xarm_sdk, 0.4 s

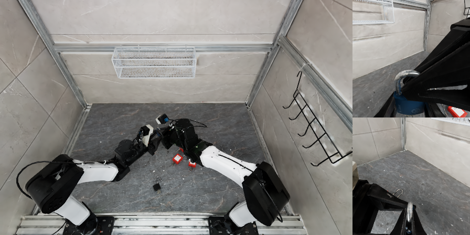R 345 11 236, 61 71 -36, 77 -64 3, 5. L 347 19 206, 73 -68 -4, -68 -73 -1, 38. Camera -120 -65 880, 65 0 -76, 0 -100 0
right.set_servo_cartesian([345.1, 10.7, 236.3, 175.7, -68.9, 54.2])
right.set_gripper_position(47)
left.set_servo_cartesian([347.0, 18.6, 206.4, -164.4, -87.8, -58.8])
left.set_gripper_position(334)

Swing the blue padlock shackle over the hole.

right.set_servo_cartesian([338.0, 2.8, 205.6, 178.8, -63.3, 48.3])
right.set_gripper_position(0)
left.set_servo_cartesian([344.9, 16.6, 212.2, -170.0, -89.7, -53.9])
left.set_gripper_position(0)
